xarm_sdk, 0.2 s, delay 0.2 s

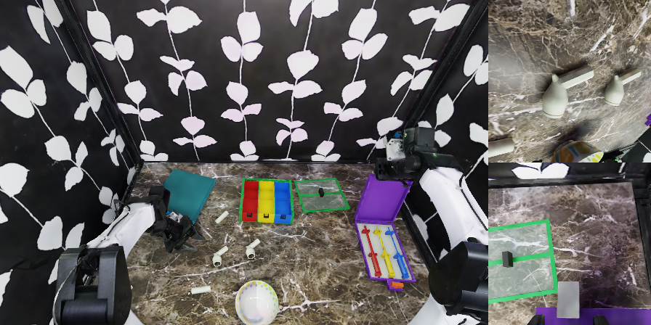R 478 -370 245, 64 -4 -77, -6 -100 0, 31. L 292 219 108, 3 -59 -81, 55 -67 51, 37. Camera -60 57 836, 70 2 -72, 2 -100 -1
right.set_servo_cartesian([477.8, -369.8, 244.9, -180.0, -40.0, -3.6])
right.set_gripper_position(287)
left.set_servo_cartesian([292.1, 219.4, 107.7, 147.9, 17.6, 28.7])
left.set_gripper_position(342)

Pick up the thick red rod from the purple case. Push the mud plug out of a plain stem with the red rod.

right.set_servo_cartesian([367.6, -363.9, 213.2, -180.6, -38.6, -2.6])
right.set_gripper_position(296)
left.set_servo_cartesian([254.6, 223.3, 101.6, 152.9, 3.8, -4.7])
left.set_gripper_position(350)
